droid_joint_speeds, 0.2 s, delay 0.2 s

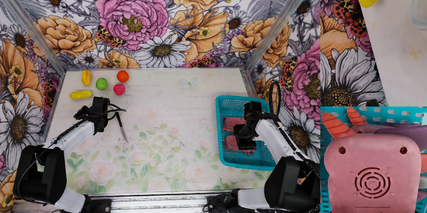R joints -12 92 60 -57 6 78, 259 -381 63, -2 -11 -99, -100 1 2, 67. L joints -10 100 58 -20 -55 35, 390 371 110, 42 76 -50, -27 -42 -86, 0. Camera 31 6 843, 48 -2 -88, -3 -100 1

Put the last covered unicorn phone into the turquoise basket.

[0.02, 0.04, -0.08, 0.12, 0.03, 0.13, 0.72, 0.00, 0.00, 0.00, 0.00, 0.00, 0.00, 1.00]
